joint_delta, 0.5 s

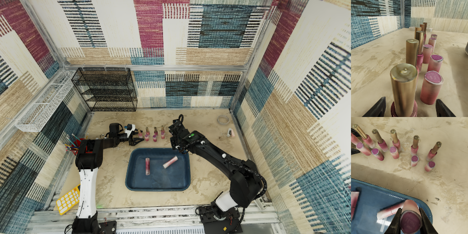R joints 33 84 70 -42 14 19, 343 -138 175, 57 8 -82, 15 -99 1, 24. L joints -7 146 93 17 72 35, 512 86 26, 13 -97 -18, -99 -14 2, 68. Camera -116 -48 911, 65 -10 -75, -14 -99 2

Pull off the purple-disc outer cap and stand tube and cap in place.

R500500500500502500476 L508509546449505517501
